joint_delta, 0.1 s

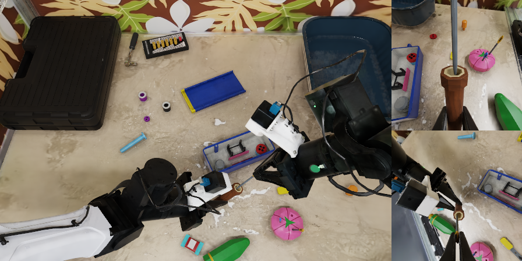R joints 32 74 62 -51 -32 -10, 206 -70 192, 4 64 -76, 78 -50 -38, 5. L joints -47 81 23 27 23 15, 191 1 81, 23 -83 -50, -96 -26 0, 18. Camera 18 24 703, 47 5 -88, 3 -100 -4

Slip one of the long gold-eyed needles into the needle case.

R506503485517511508495 L500500500500500500486
